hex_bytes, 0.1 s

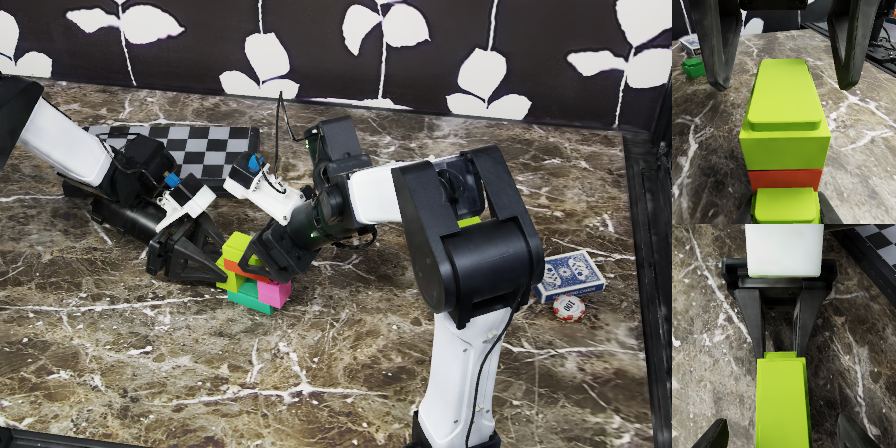R -97 835 879, -67 67 32, 43 0 90, 64. L -149 893 905, 87 25 -43, -44 -1 -90, 31. Camera 937, 0 67 74, 100 0 0

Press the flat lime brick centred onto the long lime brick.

85F81079C75380688D8AA800800800800800800FFF
